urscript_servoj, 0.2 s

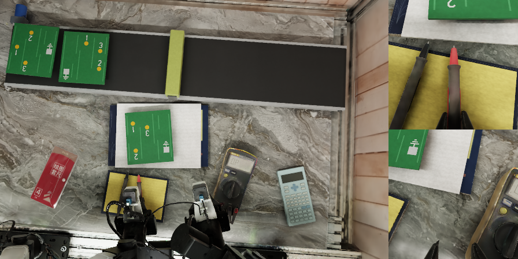R joints 61 49 29 -40 28 37, 169 -162 106, 61 16 -78, 27 -96 2, 31. L joints -83 107 60 -43 -40 -92, 142 13 40, 64 8 -77, 14 -99 1, 12. Camera 252 -144 981, 11 2 -99, 7 -100 -1
servoj([1.0568, 0.8533, 0.5046, -0.6979, 0.4841, 0.6431]) # right
rq_move(169) # right
servoj([-1.4520, 1.8687, 1.0475, -0.7538, -0.6946, -1.6033]) # left
rq_move(223) # left

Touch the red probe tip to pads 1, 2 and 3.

rq_move(167) # right
servoj([-1.3573, 1.7027, 1.0617, -0.8493, -0.6240, -1.5116]) # left
rq_move(255) # left
